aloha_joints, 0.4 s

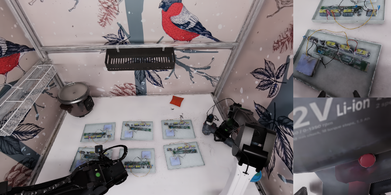R joints -25 126 97 -59 -7 -70, 398 -465 19, 9 9 -99, 71 -70 0, 71. L joints -58 74 39 -54 -48 -67, 207 207 98, 65 38 -66, 27 -93 -26, 27. Camera -48 -31 807, 70 0 -71, 0 -100 -1
[-1.010, 1.285, 0.686, -0.934, -0.843, -1.167, 0.29, -0.428, 2.199, 1.694, -1.026, -0.118, -1.223, 0.79]

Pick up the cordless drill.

[-1.010, 1.285, 0.686, -0.934, -0.843, -1.167, 0.29, -0.427, 2.199, 1.698, -1.031, -0.116, -1.223, 0.12]
